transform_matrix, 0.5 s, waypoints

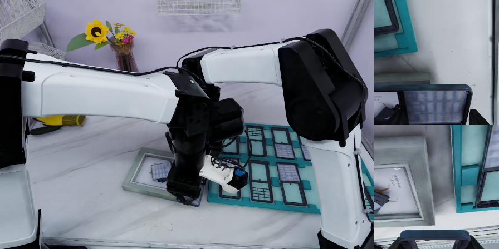R 223 -36 81, -35 7 -94, -24 -97 1, 53. L 144 -15 89, -3 0 -100, -97 24 3, 60. Camera -148 -32 558, 73 5 -68, 5 -100 -2
right matrix: 0.905 -0.244 -0.347 0.223 -0.234 -0.970 0.073 -0.036 -0.354 0.015 -0.935 0.081; gripper: 0.053
left matrix: -0.238 -0.971 -0.029 0.144 -0.971 0.238 -0.002 -0.015 0.009 0.028 -1.000 0.089; gripper: 0.060

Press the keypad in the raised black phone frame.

right matrix: 0.907 -0.246 -0.341 0.224 -0.234 -0.969 0.076 -0.036 -0.349 0.011 -0.937 0.080; gripper: 0.040
left matrix: -0.240 -0.971 -0.024 0.121 -0.971 0.240 -0.005 -0.009 0.011 0.022 -1.000 0.095
